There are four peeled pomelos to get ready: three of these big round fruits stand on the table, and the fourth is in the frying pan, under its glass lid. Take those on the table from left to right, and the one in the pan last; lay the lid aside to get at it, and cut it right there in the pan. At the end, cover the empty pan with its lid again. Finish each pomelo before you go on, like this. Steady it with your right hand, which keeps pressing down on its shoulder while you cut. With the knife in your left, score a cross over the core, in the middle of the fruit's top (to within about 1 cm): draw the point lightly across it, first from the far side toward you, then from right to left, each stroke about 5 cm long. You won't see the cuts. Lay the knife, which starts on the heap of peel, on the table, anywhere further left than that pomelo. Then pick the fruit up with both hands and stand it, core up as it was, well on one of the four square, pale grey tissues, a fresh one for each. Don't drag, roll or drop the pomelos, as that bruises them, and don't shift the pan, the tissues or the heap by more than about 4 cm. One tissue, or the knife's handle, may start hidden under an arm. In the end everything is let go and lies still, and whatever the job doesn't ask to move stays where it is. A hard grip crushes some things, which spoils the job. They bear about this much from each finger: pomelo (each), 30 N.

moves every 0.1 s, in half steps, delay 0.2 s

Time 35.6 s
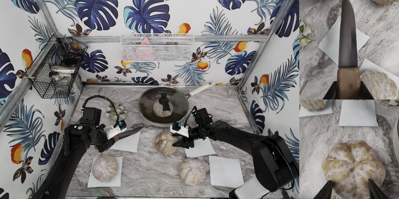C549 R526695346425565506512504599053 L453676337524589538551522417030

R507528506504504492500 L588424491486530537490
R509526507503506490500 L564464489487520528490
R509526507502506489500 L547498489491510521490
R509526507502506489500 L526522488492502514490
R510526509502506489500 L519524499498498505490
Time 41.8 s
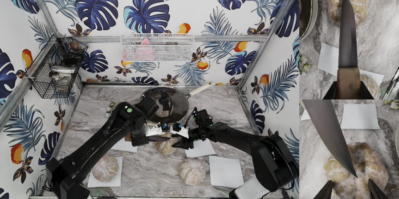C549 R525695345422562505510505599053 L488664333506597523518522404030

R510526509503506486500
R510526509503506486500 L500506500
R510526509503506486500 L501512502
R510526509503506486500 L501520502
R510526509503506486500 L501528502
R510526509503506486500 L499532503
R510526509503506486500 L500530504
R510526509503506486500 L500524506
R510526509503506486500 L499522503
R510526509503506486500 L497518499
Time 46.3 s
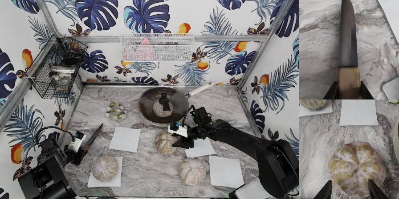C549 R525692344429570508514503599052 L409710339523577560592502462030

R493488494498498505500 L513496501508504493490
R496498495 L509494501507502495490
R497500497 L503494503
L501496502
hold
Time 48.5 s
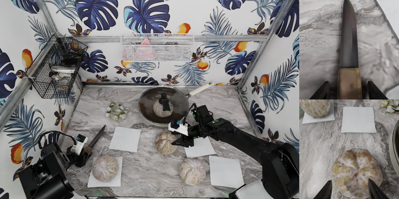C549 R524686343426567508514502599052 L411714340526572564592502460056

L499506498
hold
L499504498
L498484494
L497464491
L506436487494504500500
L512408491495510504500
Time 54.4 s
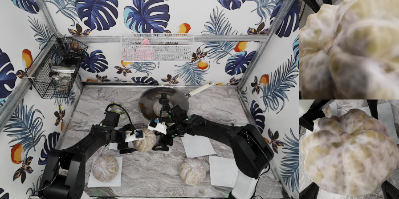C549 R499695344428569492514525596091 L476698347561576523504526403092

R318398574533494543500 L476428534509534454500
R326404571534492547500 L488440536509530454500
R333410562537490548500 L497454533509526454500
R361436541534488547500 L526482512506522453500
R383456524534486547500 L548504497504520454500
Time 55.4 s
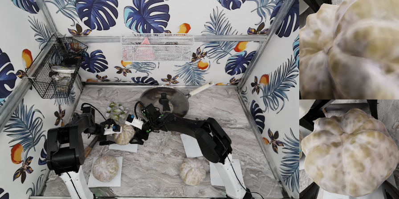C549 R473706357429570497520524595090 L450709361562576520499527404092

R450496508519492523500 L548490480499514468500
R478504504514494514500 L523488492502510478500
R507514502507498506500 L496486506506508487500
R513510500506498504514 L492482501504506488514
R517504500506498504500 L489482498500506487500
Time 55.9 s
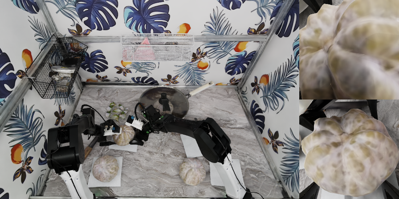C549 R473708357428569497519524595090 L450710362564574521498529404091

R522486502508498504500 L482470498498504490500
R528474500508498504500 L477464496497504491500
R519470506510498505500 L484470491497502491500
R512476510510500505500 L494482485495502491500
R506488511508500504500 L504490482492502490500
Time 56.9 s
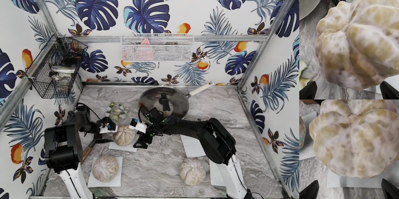C549 R478709353429570495518525595092 L446706363565573521496531405092

R497488510506500504500 L501496497
R496492506
R500498504
hold
hold
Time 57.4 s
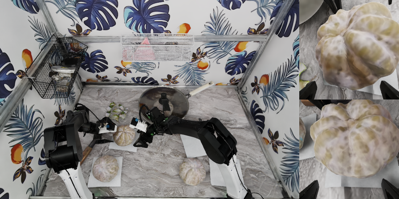C549 R478707355427569497517523596092 L446705362568571519496530405092

hold
R499504498
R501504497
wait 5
R503486497 L497484499
R508470493 L495466493
R525442482 L489446483498494501500
R542422470501502497500 L481430473496490500500
R579432449505506496495 L472452459489474493495
R609454436509508495495 L466482449481460488495
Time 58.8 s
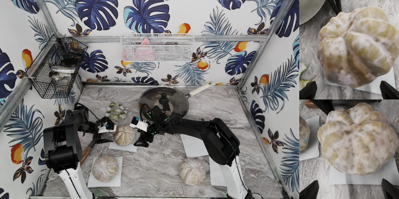C549 R479703353427568497517522596092 L445703361568571519497528404092

R631482428512512491494 L454520434468438482494
R630490435517512494494 L443540433463422482494
R625488441519512495494 L424526445471410490494
R623484446522512496494 L410504459477406500494
R625484445521510494494 L398488467483404511494
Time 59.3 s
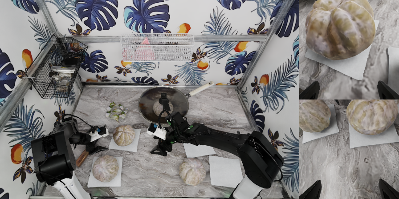C549 R503694337429570504523518596083 L436706348566570527531508405083

R628486442519508493494 L389486466481404518494
R632494436512504487494 L400492467479414518494
R638504430508500480494 L407496468478422517494
R639512425500490472494 L427500476481440513494
R640518416491480465494 L443502478485454512494
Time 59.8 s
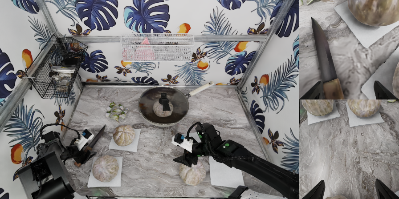C549 R530687326429568521531502595073 L418704339542576550577499436073

R623522416482470462494 L463502486491470510494
R602514418478462463494 L478502491495482510494
R570502429480462473494 L483500495499488509494
R551500436482464481494 L486498497499492509494
R526502448483472489494 L487496499502494510495
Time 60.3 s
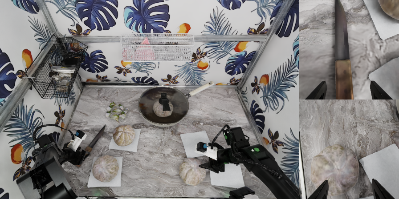C549 R554687318442579522529494596063 L411705336530581551589497454064

R511498460486480497494 L487494499502494510500
R501496474489488500495 L489496498501496508500
R498494482490492502500 L491496499500496506500
R495492487490494502500 L496500500
R496492489490496502500
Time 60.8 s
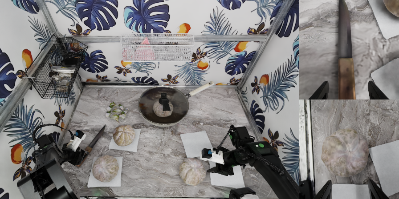C549 R561688312448584511515496599053 L410704335525582552590500457057

R495494491492498503500
R497496492
R498498494
hold
hold
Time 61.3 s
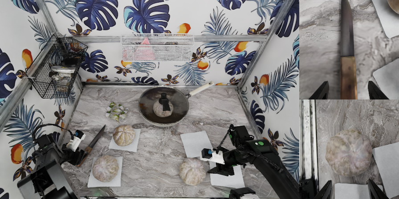C549 R560687311447585508513499599053 L409705335524582552591501458057

hold
hold
L503518503
L505534507
L507552512
L507564519
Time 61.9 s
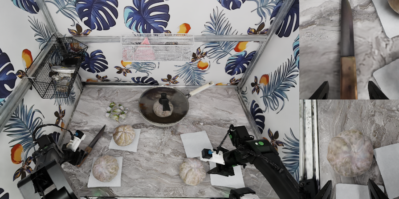C549 R560687310447584507513500599053 L409705335523582552591501458057

L504556522
L501542525
L496522523503498501489
L497514516503498501489
L498512507500498500494
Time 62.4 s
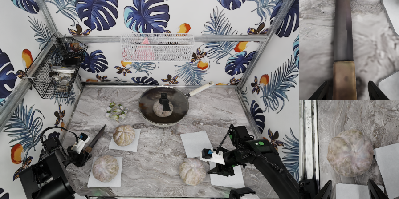C549 R560687310447584507513500599053 L411714337524582552591500458055

L501512502
L503512501
L502512499
L502510499497502499460
L501508497497502499460
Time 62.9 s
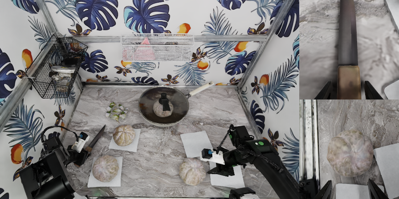C549 R560687310447584507513500599053 L410714339523581553591502459047

L502504499497502499471
L502504499497500499471
L502504499497500499471
hold
hold
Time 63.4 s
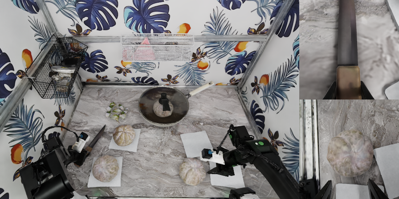C549 R560687310447584507513500599053 L411715339523582553591501458030

L501504497
L500504496
L504486492
L508468488
L520434484501502502490
L530402483501506504490
L556368486510514509490
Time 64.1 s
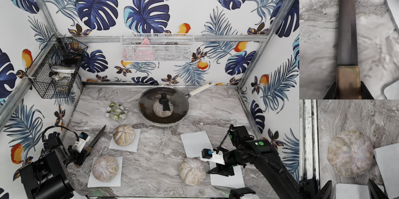C549 R560687310447584507513500599053 L411715338524583551591499458030

L578352486514522514490
L602352475512528515490
L608356469508528516490
R492512501 L608362464506526515490
R484522502 L607364460504524518490
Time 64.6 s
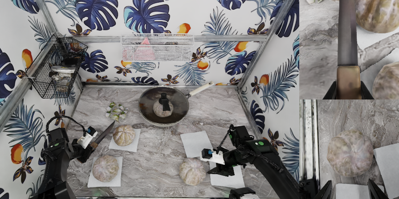C549 R560687310447584507513500599053 L426692335525583551583508445030

R475540503 L609374453502524518490
R470556500 L611380448503522520490
R480556503497506497500 L614396439500522523490
R490548508499508496500 L612408435500520528490
R500538511501508497500 L611432431497516531490
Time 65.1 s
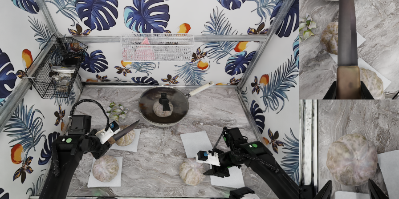C549 R556691310446584505510501599053 L453668328528585544562519424030

R504536505500506496500 L609456432495514534490
R508534499 L604484430492510537490
R511532494 L602496430494508536490
R511528494 L599500434495506534490
R509522495 L600502437497506531490
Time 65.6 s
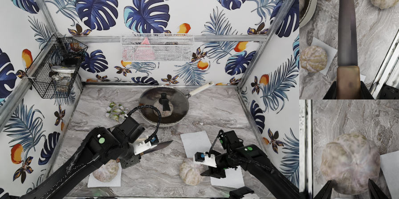C549 R555696311446584507512500599053 L485661312519594529531523408030

R509520495 L582510461499500522490
R509520495 L566520482500498513490
R509520495 L536520504503492503490
R509520495 L525510514508492497490
R509520495 L514494516510494492490
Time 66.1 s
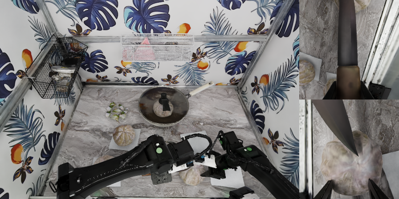C549 R555697311446584506512501599053 L506669300501598521516521403030

R507520495 L509486514509494490490
R508516497 L504484511508496493490
R508516497 L502484510506496493490
R508516497 L501486508506496493490
R508516497 L501486508506496493490
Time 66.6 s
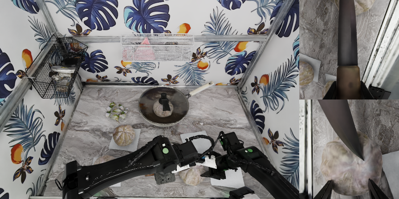C549 R555697310445583507513500599053 L509671301500598522517522404030

R508516497 L501486508506498493490
R508516497 L500486506504498494490
R508516497 L500486504
R508516497 L499488503
R508516497 L498488501
R508516497 L498490501
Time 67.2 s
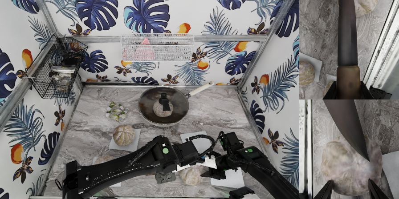C549 R555697310445583507513500599053 L509670302500597524519523405030

R508516497 L500494500
R508516497
R508516497
R508516497
R508516497 L500506500
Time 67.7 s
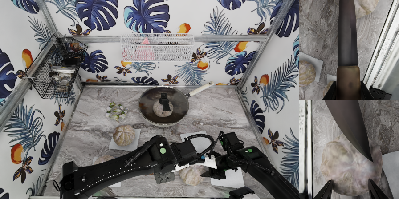C549 R555697310445583507513500599053 L509669302502597525519524405030

R508516497 L498512501
R508516497 L496516501
R508516497 L494522500
R508516497 L490526502
R508516497 L491528503
R508516497 L489528504
R508516497 L491526505
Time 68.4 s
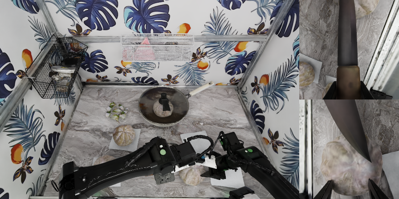C549 R555697310445583507513500599053 L508671302502597525519524405030

R508516497 L493524505
R508516497 L492522503
R508516497 L492520501
R508516497 L491516499
R508516497 L490512491498502505490
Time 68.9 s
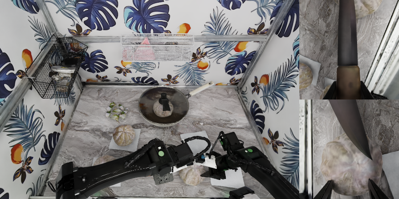C549 R555697310445583507513500599053 L508675303504597525521524405030

R508516497 L489510483498502505490
R508516497 L490510472498504505490
R508516497 L487508464498502505490
R508516497 L488510455498502505490
R508516497 L486512456498500507490
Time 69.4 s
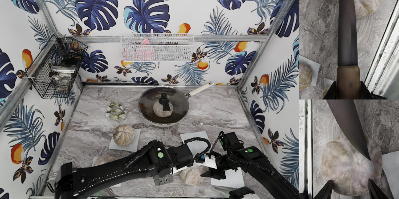C549 R555697310445583507513500599053 L508675301504597526520524405030

R508516497 L484514457498498507490
R508516497 L483516459498498507490
R508516497 L482518464498498507490
R508516497 L483520466496498508490
R508516497 L486506473495500508490
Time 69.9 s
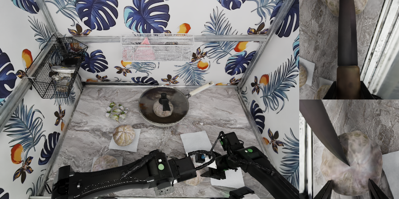C549 R555697310445583507513500599053 L509675294506596526520525405030

R508516497 L486490480495500508490
R508516497 L491474488495502508490
R508516497 L498460494495502508490
R508516497 L517476511495502508490
R508516497 L527502522493502511490
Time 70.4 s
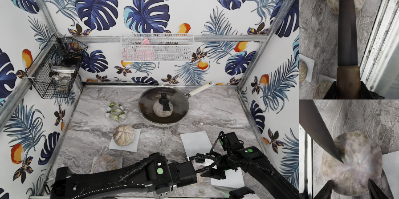C549 R555697310445583507513500599053 L508671292506596527521526406030

R508516497 L526522524492504514490
R508516497 L524526523492504514490
R508516497 L514518510493506511490
R508516497 L506514500495506508490
R508516497 L499514496495506508490
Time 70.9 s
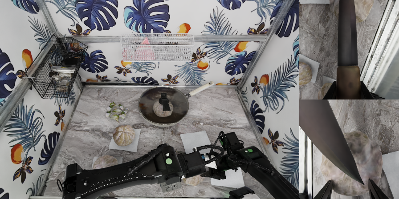C549 R555697310445583507513500599053 L514668296505596527522526406030

R508516497 L498516494494504507490
R508516497 L498516494494504507490
R508516497 L498516494494504507490
R508516497 L499514496494504507490
R508516497 L499514496496502506490
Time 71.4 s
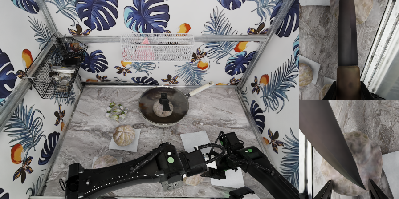C549 R555697310445583507513500599053 L514668297505596527521525406030

R508516497 L497510499
R508516497 L497504499
R508516497
R508516497
R508516497
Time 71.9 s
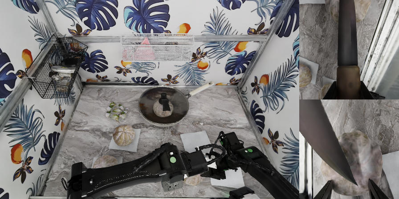C549 R555697310445583507513500599053 L515670296503597525519524405030

R508516497 L498508501
R508516497 L497514499
R508516497 L497518499
R508516497 L502518499
R508516497 L506516500
R508516497 L504518499
R508516497 L499516496
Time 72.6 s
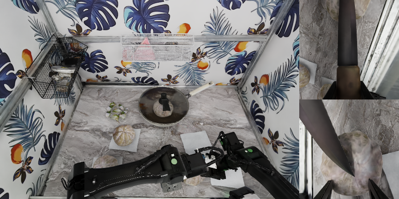C549 R555697310445583507513500599053 L514673296500597524519524405031

R508516497 L495516493
R508516497 L495512491
R508516497 L492508490
R508516497 L483504489
R508516497 L474500488
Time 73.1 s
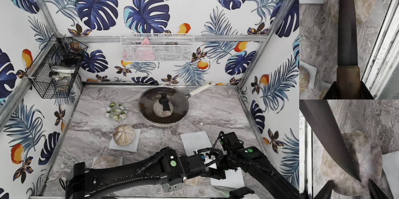C549 R555697310445583507513500599052 L515676297504596527521526406031

R508516497 L462500489495502504490
R508516497 L451496488495502504490
R508516497 L444498487496502506490
R508516497 L442498487496502506490
R508516497 L445502489496504506490
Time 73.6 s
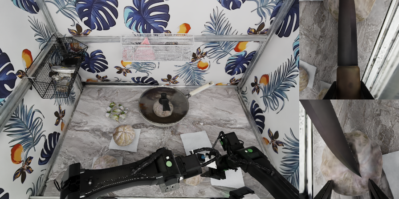C549 R555697310445583507513500599052 L512676297504596527521526406031

R508516497 L443504491496502506490
R508516497 L448506492496502506490
R508516497 L452508490496502508490
R508516497 L458492490498502507490
R508516499 L464472488498502507490
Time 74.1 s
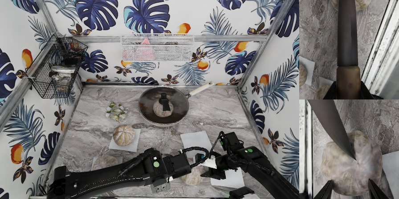C549 R555697310445583507513500599052 L505677297505596526521524405031

R508516499 L460452491500498504490
R508516497 L459436494500496500490
R508516497 L459460511504480488490
R508516497 L462490525508466476490
R506508500 L460540542512446464490
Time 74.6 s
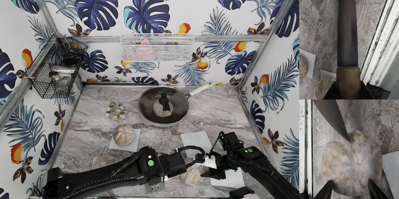C549 R555697310445583507513500599052 L500674296502597525520524405030

R504500500 L470574556515434454490
R503490501 L482588573522424443490
R501480502 L497584584527418435490
R497466503 L509574593531418429490
R491452505 L513566598533418428490
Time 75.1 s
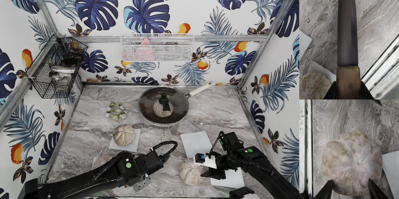C549 R555697310446584507513500599052 L485688302506595529555521420030

R489448506 L522554588534432436490
R488452502 L529546579531446446490
R491458499 L536524563529464457490
R490460497 L536510551524478468490
R495470498 L532490541521486475490
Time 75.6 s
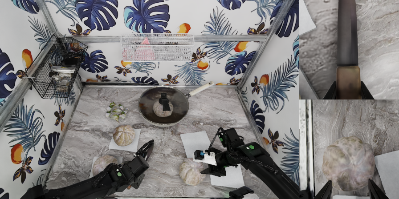C549 R554691312447585508513499599052 L479709311514589543587510451030

R497478497 L528480535516490481490
R497484497 L521478528514490486490
R497484497 L515482522513492489490
R496484500 L512482521512492491490
R496484500 L511484519512494491490
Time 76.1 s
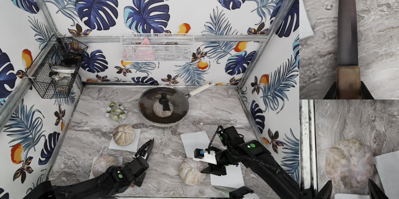C549 R553689311448585507513500599052 L482711314519586548590504456030

R496486501 L510486515508496493490
R497490499 L506490511507498495490
R497496499 L504494505
L501496502
hold
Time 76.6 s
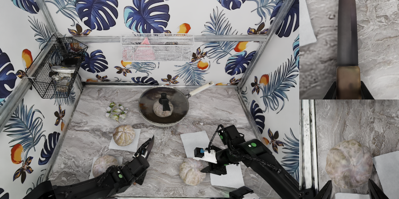C549 R553687312448585507514500599052 L483710316521583552591503459030

hold
hold
L499508498
L499516498
L499526498
L502532499
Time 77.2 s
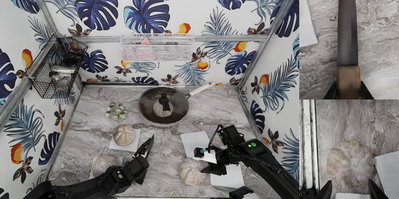C549 R553687311448585507514500599052 L483710317521582553591503459030

L503532501
L505528502
L506516504
L506508504
L500510500498500501527
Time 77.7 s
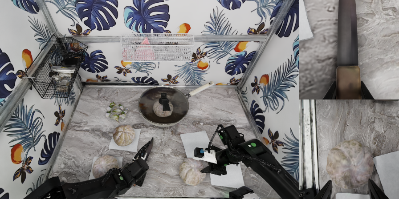C549 R553687311448585507514500599052 L483715316521582553591503459030

L497512497497500503527
L497512497497500503523
L495514493495500504500
L495512493495500504500
L496508495
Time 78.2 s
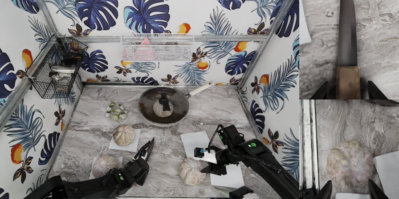C549 R553687311448585507514500599052 L484715317522581554591502460056

L496506495
L497504497
L497486492
L495470491
L500438489500504500500
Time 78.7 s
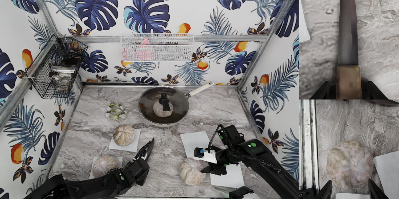C549 R553687311448585507514500599052 L484716317521582553591503460056

L509410490503508497500
R509504495492502503509 L532420495507526491500
R518510491484504504509 L545446494510544488500
R540524481463508505530 L567478492513566484511
R557536468448510504526 L591484498520584478511
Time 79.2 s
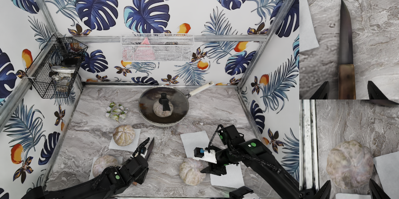C549 R553687312447584507514501599058 L485705316526580554590501456056

R559544457441508507520 L610478502525594469513
R550544450441502509507 L624470505529602464508
R522548451457498510500 L634460504533608458512
R499554456471494509500 L637452501536610455508
R485550461483494506500 L639442500540612451512
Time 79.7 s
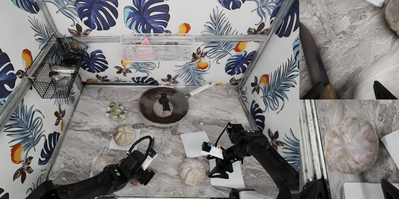C549 R564695312445583488526531591092 L498707317554574540563496422075

R482544475491496503500 L640428504542612446509
R488528485494498502500 L629426502540604447509
R494516485492502503500 L611436495537598450505
R498510484490502502500 L586464485530578459500
R498508477490502502500 L566492482524562466500
